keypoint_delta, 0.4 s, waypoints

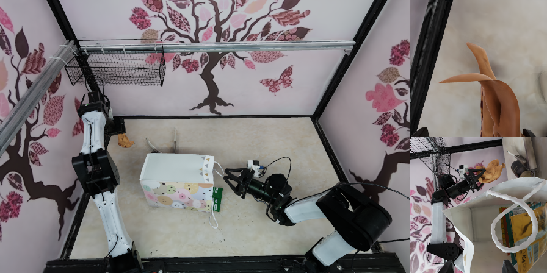R 81 714 414, -87 2 49, -5 99 -13, 41. L -412 743 648, -8 92 38, 96 -3 28, 75. Camera 884, 0 76 64, 100 0 0

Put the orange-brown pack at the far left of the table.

R493505493503478491491468494 L495532508514510489482506471
